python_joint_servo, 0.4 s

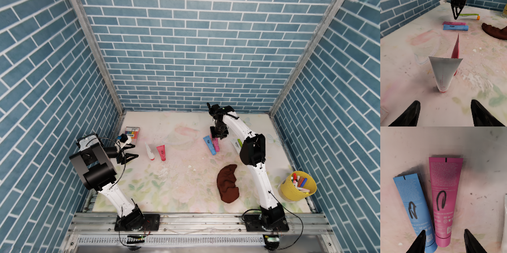R joints 22 146 141 -83 1 17, 457 -112 64, 3 -1 -100, 11 -99 1, 46. L joints 37 108 74 -78 60 113, 310 356 143, 37 -81 -46, -90 -44 4, 63. Camera -143 85 893, 64 -2 -77, 0 -100 3
right.servo_j([0.391, 2.553, 2.452, -1.443, 0.023, 0.298])
right.gripper.move(0.046)
left.servo_j([0.648, 1.893, 1.295, -1.368, 1.046, 1.968])
left.gripper.move(0.063)

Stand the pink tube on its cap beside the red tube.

right.servo_j([0.375, 2.683, 2.565, -1.442, 0.021, 0.312])
right.gripper.move(0.045)
